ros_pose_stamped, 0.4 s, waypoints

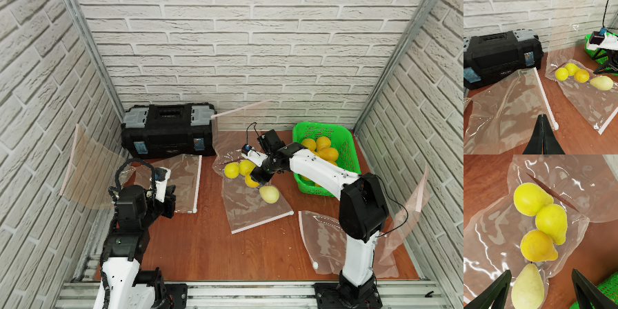R 409 -49 119, 37 26 -89, 79 -59 16, 76. L 266 252 228, 86 -31 -41, -35 -94 -1, 0. Camera -127 67 883, 63 -1 -78, -1 -100 0
right_pose: {position: {x: 0.4089, y: -0.0491, z: 0.1194}, orientation: {x: -0.861, y: -0.452, z: -0.231, w: 0.028}}
right_gripper: {position: 0.0760}
left_pose: {position: {x: 0.2663, y: 0.2518, z: 0.2282}, orientation: {x: 0.827, y: -0.149, z: 0.534, w: 0.093}}
left_gripper: {position: 0.0000}

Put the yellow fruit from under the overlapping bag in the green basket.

right_pose: {position: {x: 0.4634, y: -0.0209, z: 0.0805}, orientation: {x: -0.882, y: -0.378, z: -0.277, w: 0.040}}
right_gripper: {position: 0.0761}
left_pose: {position: {x: 0.2662, y: 0.2518, z: 0.2281}, orientation: {x: 0.827, y: -0.149, z: 0.534, w: 0.093}}
